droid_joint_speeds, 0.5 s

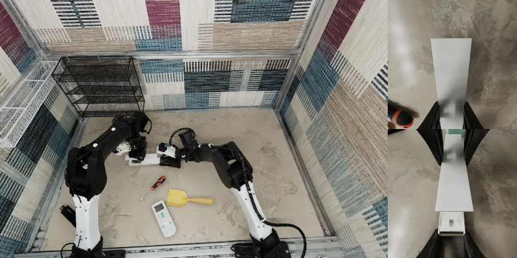R joints 31 137 89 3 -49 -39, 408 87 12, 0 88 -47, 100 0 0, 28. L joints -18 124 106 -69 0 -108, 409 176 63, 2 -1 -100, 100 1 2, 28. Camera -113 -54 891, 63 -2 -78, -5 -100 -1

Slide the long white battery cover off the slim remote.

[0.00, 0.00, 0.00, 0.00, 0.00, 0.00, 1.00, 0.11, -0.42, -0.65, 0.22, 0.02, 0.46, 0.71]
